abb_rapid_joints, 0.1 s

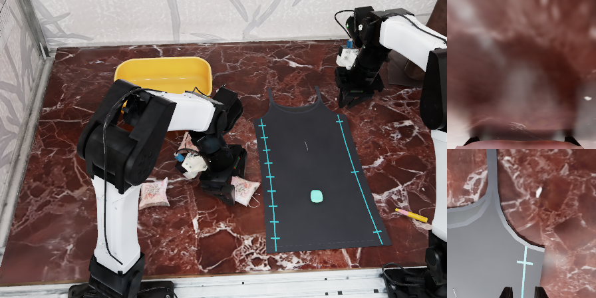R joints 10 128 108 -67 -7 6, 440 -209 62, 5 14 -99, 8 -99 -14, 19. L joints -33 106 62 -42 22 -101, 240 74 15, -15 -34 -93, 92 -40 -1, 64. Camera -315 130 883, 61 -3 -79, -5 -100 0
T_ROB_R: MoveAbsJ [9.9,127.9,108.2,-66.7,-7.3,5.6], vmax, fine, tool0;
T_ROB_R: g_MoveTo 19.0;
T_ROB_L: MoveAbsJ [-32.7,106.2,62.4,-42.2,21.7,-100.8], vmax, fine, tool0;
T_ROB_L: g_MoveTo 63.7;

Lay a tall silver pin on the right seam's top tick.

T_ROB_R: MoveAbsJ [13.6,125.5,105.5,-67.5,-5.5,9.3], vmax, fine, tool0;
T_ROB_L: g_MoveTo 42.0;
